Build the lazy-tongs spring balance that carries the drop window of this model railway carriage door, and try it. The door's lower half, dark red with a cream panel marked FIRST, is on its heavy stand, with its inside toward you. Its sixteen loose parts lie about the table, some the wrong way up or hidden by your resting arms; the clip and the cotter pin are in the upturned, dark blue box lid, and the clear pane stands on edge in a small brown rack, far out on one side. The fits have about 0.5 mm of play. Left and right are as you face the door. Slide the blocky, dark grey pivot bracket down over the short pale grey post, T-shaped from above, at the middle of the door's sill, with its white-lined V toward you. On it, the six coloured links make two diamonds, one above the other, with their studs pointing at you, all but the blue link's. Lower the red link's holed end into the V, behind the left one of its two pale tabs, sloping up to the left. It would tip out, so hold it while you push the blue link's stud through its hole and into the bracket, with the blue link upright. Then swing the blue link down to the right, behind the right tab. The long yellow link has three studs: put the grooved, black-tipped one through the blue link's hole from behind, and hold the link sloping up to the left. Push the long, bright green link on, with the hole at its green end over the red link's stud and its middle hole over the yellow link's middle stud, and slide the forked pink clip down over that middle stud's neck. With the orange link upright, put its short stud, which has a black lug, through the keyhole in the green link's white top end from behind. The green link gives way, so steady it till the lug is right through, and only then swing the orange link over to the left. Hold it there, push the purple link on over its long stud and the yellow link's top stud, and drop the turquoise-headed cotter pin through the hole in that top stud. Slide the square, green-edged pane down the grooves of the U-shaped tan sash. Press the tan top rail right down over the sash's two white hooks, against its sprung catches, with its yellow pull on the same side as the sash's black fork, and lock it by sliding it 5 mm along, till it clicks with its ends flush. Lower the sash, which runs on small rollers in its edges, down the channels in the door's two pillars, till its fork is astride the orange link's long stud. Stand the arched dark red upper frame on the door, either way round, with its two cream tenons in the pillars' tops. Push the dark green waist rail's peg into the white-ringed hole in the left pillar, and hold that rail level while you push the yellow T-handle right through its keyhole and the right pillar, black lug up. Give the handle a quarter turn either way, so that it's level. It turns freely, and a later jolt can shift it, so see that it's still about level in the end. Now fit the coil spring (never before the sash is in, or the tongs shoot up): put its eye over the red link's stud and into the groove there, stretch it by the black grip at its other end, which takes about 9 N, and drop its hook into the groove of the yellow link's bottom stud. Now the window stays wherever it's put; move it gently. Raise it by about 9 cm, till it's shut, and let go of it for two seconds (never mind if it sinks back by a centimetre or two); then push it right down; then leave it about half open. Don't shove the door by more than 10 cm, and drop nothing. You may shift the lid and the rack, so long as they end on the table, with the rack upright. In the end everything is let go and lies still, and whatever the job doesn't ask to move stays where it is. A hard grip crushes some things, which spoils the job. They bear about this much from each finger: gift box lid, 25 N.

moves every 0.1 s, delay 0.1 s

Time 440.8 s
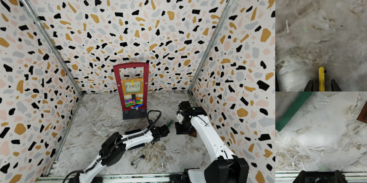C546 R567681322499600500600501501042 L522716333496593537599500511018

L500502500499499500489
L500502500499499500489
L500502500499499500489
hold
hold
hold
L500502500
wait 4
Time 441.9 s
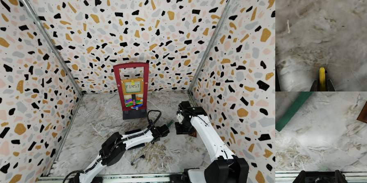C546 R567681322499600500600501501042 L522716333496593536599500511011

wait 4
L500500500
L501498499
L501499499500500500514
L501499499500500500514
L501499499500500500512
L498499499
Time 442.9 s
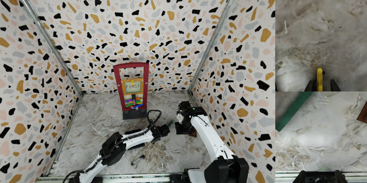C546 R567681322499600500600501501042 L523716333497593536599499512024

L498499499
L498499499
L498499499
L498499499
L498499499
L498499499
L498499499
L498499499
L498499499
L498499499
L498499499
L498499499
L499499499
L499499499
hold
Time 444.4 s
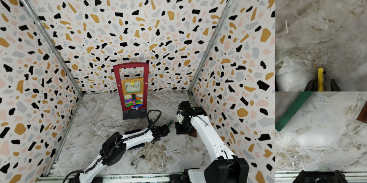C546 R567681322499600500600501501042 L523716333496593536599499512024

L500494497
L501490495500501500500
L499480492
L498470490
L500458489
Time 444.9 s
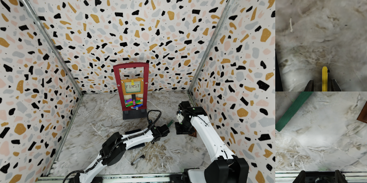C546 R567681322499600500600501501042 L521716332493594535599503512024

L504446488502501497500
L511440491503501493500
L514440495505501491500
L512452498505500491500
L509464499504500492500
